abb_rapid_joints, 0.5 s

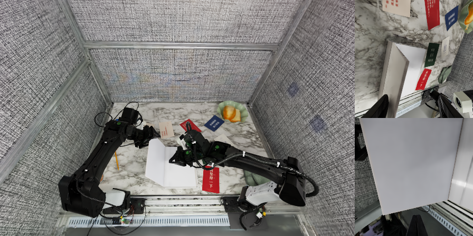R joints 59 80 62 -25 -23 70, 153 65 198, 4 78 -63, -1 -63 -78, 0. L joints -11 75 69 -60 33 -38, 264 156 210, 23 -60 -76, 25 -72 64, 64. Camera -141 52 868, 64 -2 -77, -2 -100 2
T_ROB_R: MoveAbsJ [58.9,80.2,62.2,-24.7,-22.7,69.9], vmax, fine, tool0;
T_ROB_R: g_MoveTo 0.0;
T_ROB_L: MoveAbsJ [-11.3,75.3,69.4,-60.1,32.9,-38.4], vmax, fine, tool0;
T_ROB_L: g_MoveTo 64.1;

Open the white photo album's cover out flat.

T_ROB_R: MoveAbsJ [56.4,79.5,64.0,-39.3,-21.9,62.6], vmax, fine, tool0;
T_ROB_L: MoveAbsJ [2.7,75.0,59.8,-59.8,38.8,-23.7], vmax, fine, tool0;
T_ROB_L: g_MoveTo 34.5;
